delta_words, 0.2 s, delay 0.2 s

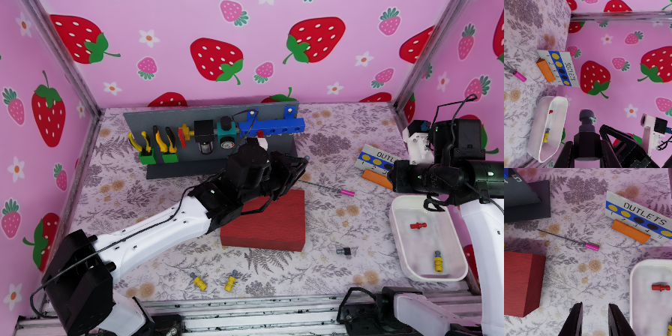R 336 598 370, -8 83 55, 100 8 1, 24. L 120 596 394, 79 31 52, 26 -95 18, 20. Camera 874, 1 84 55, 100 -1 0

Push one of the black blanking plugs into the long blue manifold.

R right 14 down 13 near 7 tipnear 3 ccw 2 tipright 5 close 1 L left 3 down 13 away 15 tipaway 6 ccw 4 tipleft 14 close 20
